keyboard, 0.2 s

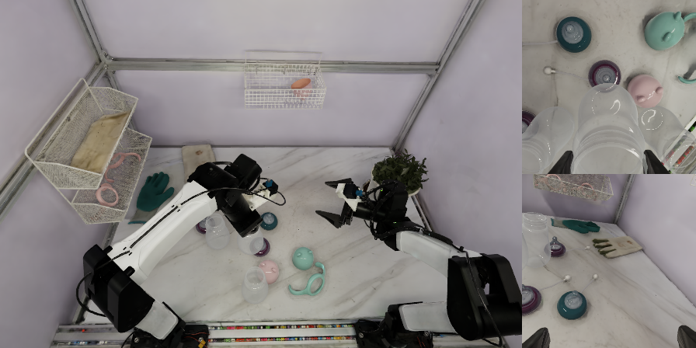R 207 671 478, -88 18 43, 37 -30 88, 92. L -18 654 380, 26 95 16, 60 -3 -80, 48. Camera 870, 2 76 65, 100 -2 0

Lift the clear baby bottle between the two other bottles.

L> d20 r5 w20 i1 e2 l4 x5
